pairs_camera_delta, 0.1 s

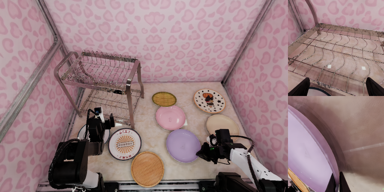R 308 329 852, -45 39 81, 75 66 10, 5. L -246 121 925, -4 -52 85, 100 -7 1, 94. Camera 895, -1 -64 -77

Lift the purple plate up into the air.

R: position x=+2 y=-6 z=+3 rotation rx=+1.4 ry=+0.8 rz=-0.6 grip=-5 | L: position x=+0 y=+0 z=+0
